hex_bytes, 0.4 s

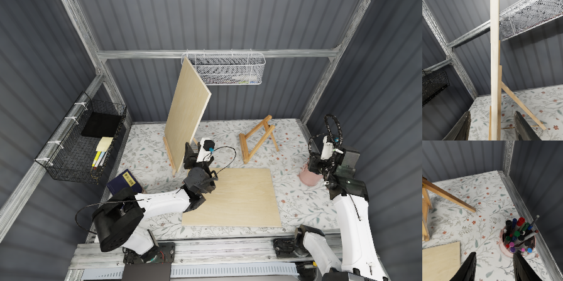R 427 622 419, 20 58 79, 97 0 -25, 41. L -75 578 452, -32 -10 94, 85 41 33, 45. Camera 876, -1 77 64, 100 1 0

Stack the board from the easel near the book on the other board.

8008008008008008008EF7D581295C7F8803803800
